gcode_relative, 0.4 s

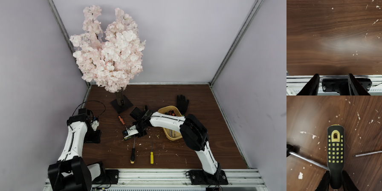R 245 121 39, -6 39 -92, 90 42 12, 19. L 169 356 111, -2 0 -100, -1 -100 0, 49. Camera -116 65 881, 64 0 -77, 0 -100 0

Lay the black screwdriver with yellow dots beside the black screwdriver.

T1 G91 G1 X-33.7 Y13.7 Z2.4 A1.7 B-0.4 C17.8 S6.5
T2 G91 G1 X0.0 Y0.0 Z0.0 A0.0 B0.0 C0.0 S50.0
